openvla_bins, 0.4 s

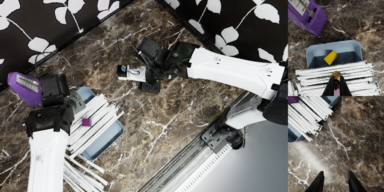R -10 -41 678, -42 26 87, 6 -95 31, 44. L -261 28 646, -28 -9 96, 81 -55 18, 10. Camera 781, 0 -30 -96

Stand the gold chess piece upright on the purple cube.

128 128 128 128 128 128 121 143 154 126 128 128 128 13
